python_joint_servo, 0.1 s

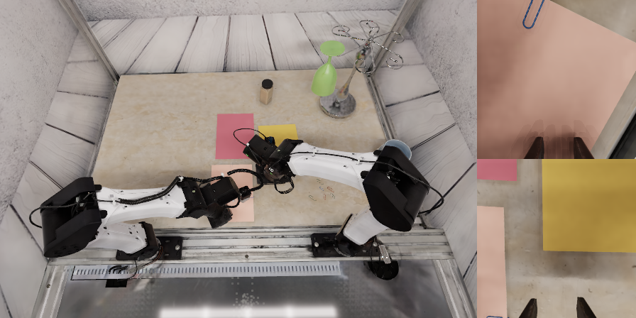R joints 51 92 56 -45 9 47, 216 -83 51, 24 3 -97, 5 -100 -2, 33. L joints -66 78 35 -29 0 -1, 108 68 19, 14 -26 -96, -90 -43 -1, 22. Camera -122 9 825, 47 1 -88, -1 -100 -2
right.servo_j([0.897, 1.612, 0.984, -0.777, 0.159, 0.826])
right.gripper.move(0.033)
left.servo_j([-1.158, 1.361, 0.608, -0.509, -0.006, -0.021])
left.gripper.move(0.022)

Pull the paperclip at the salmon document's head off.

right.servo_j([0.937, 1.742, 1.153, -0.841, 0.208, 0.956])
right.gripper.move(0.034)
left.servo_j([-1.160, 1.372, 0.587, -0.436, 0.004, 0.001])
